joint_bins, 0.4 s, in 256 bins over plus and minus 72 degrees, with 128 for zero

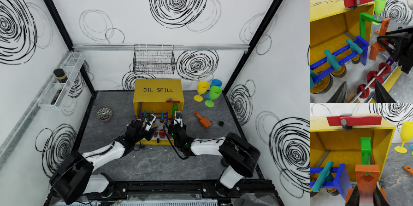R joints 47 97 40 35 47 17, 365 -81 150, 97 -2 -26, -2 -100 -1, 22. L joints -36 76 33 18 5 3, 310 58 164, 67 -61 -42, -67 -74 -1, 43. Camera -119 63 901, 64 -2 -77, -1 -100 1

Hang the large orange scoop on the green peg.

128 128 128 128 128 128 27 128 128 128 128 128 128 120
